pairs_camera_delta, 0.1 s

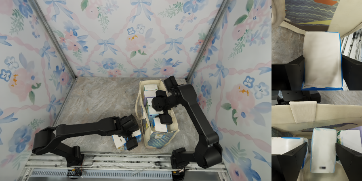R 116 119 679, -45 49 75, -5 -85 52, 61. L -16 269 737, 45 42 79, 36 72 -59, 51. Camera 867, 1 -63 -77

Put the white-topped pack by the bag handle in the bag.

R: position x=-1 y=-9 z=-17 rotation rx=+8.6 ry=-1.6 rz=+2.6 grip=+1 | L: position x=-2 y=-25 z=-25 rotation rx=-0.4 ry=-0.4 rz=-1.8 grip=-41
